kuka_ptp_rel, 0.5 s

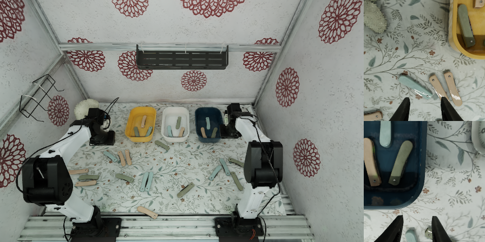R joints -1 106 83 -53 0 0, 412 -304 102, 30 -1 -95, -1 -100 0, 39. L joints 1 95 71 -48 -2 1, 367 309 118, 33 0 -94, 0 -100 0, 39. Camera -125 -53 879, 64 -1 -77, -1 -100 1

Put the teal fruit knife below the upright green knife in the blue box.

R: PTP_REL {A1 -2.20, A2 -5.49, A3 -6.44, A4 0.91, A5 -0.80, A6 -2.15}
R: GRIP(39.9)
L: GRIP(40.5)
